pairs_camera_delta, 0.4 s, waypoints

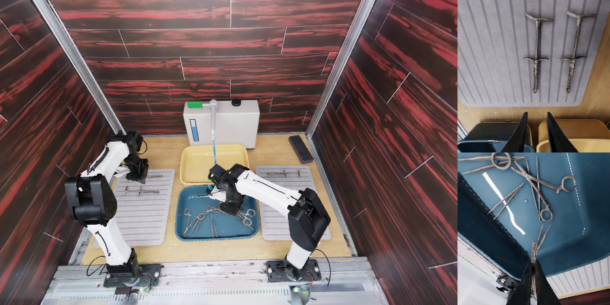R 18 233 807, 1 64 77, 47 -68 56, 5. L -387 123 896, -2 65 76, 0 -76 65, 27. Camera 894, 0 -63 -77

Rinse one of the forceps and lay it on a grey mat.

R: position x=-10 y=-40 z=+31 rotation rx=+11.0 ry=+0.6 rz=-5.3 grip=-5 | L: position x=+20 y=+22 z=-18 rotation rx=-0.2 ry=+9.4 rz=+11.5 grip=+1
